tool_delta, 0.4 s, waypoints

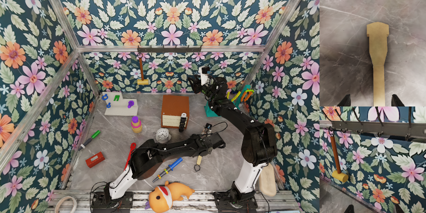R 186 560 674, -54 2 84, 84 0 54, 41. L 241 799 392, 26 78 57, 91 -1 -40, 44. Camera 889, 0 77 64, 100 1 0

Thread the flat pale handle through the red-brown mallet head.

R500500500500500500501 L480509510503494500501
